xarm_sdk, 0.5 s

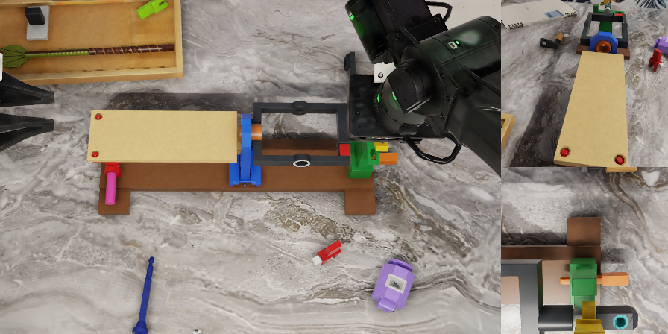R 321 -172 157, 27 -1 -96, -1 -100 1, 14. L 321 215 165, 13 -96 -26, -99 -14 1, 28. Camera -4 -6 834, 36 -2 -93, 1 -100 3
right.set_servo_cartesian([320.9, -171.8, 157.2, 179.3, -15.8, -0.5])
right.set_gripper_position(123)
left.set_servo_cartesian([321.1, 214.8, 164.7, 178.2, -74.9, -80.3])
left.set_gripper_position(249)

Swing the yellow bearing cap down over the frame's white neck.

right.set_servo_cartesian([316.5, -170.5, 154.9, 180.2, -14.8, 0.1])
right.set_gripper_position(0)
left.set_servo_cartesian([321.1, 214.8, 164.8, 178.6, -75.0, -80.6])
left.set_gripper_position(252)
